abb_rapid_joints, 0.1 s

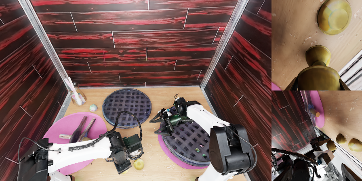R joints 8 98 68 -63 -70 20, 265 -103 177, -15 92 -35, -33 -38 -86, 77. L joints -64 91 62 -62 -1 -5, 119 66 72, 0 1 -100, -86 -51 -1, 59. Camera -75 -27 796, 70 3 -71, 2 -100 -3
T_ROB_R: MoveAbsJ [8.0,97.7,68.3,-63.1,-69.8,19.8], vmax, fine, tool0;
T_ROB_R: g_MoveTo 76.9;
T_ROB_L: MoveAbsJ [-64.0,90.8,62.4,-61.7,-0.6,-4.9], vmax, fine, tool0;
T_ROB_L: g_MoveTo 58.7;

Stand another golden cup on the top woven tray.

T_ROB_R: g_MoveTo 75.9;
T_ROB_L: MoveAbsJ [-64.1,90.4,62.8,-62.2,-0.3,-4.9], vmax, fine, tool0;
T_ROB_L: g_MoveTo 57.7;
